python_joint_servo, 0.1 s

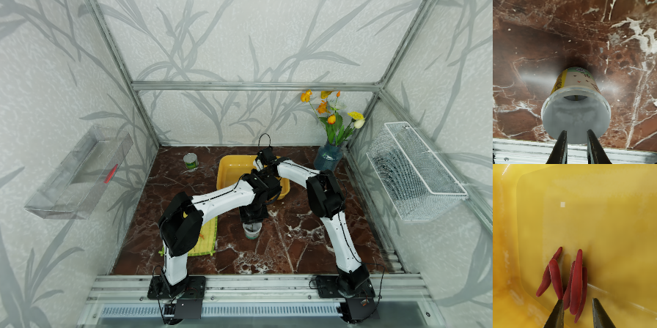R joints 30 138 108 -34 -23 32, 449 29 33, 16 55 -82, 10 -84 -54, 25. L joints -52 107 87 -69 -1 -62, 212 28 111, 0 0 -100, 17 -99 0, 17. Camera -128 59 868, 64 -1 -76, 0 -100 0
right.servo_j([0.525, 2.415, 1.892, -0.595, -0.400, 0.553])
right.gripper.move(0.025)
left.servo_j([-0.899, 1.875, 1.524, -1.207, -0.022, -1.079])
left.gripper.move(0.017)

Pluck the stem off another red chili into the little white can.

right.servo_j([0.523, 2.411, 1.890, -0.590, -0.406, 0.556])
right.gripper.move(0.026)
left.gripper.move(0.018)
